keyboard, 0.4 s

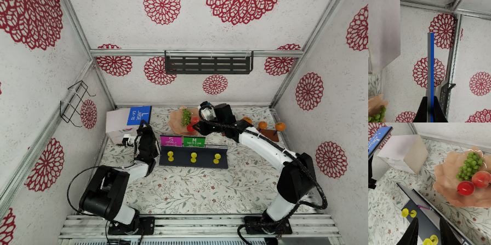R 68 664 514, -67 59 45, 71 35 60, 27. L -202 659 530, -34 -4 94, -10 -99 -8, 6. Camera 894, 0 78 63, 100 0 0

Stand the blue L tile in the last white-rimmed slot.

R> a1 r28 s16 k6 e14 j22 z13 L> d78 r23 s8 i6 e14 l5 x6
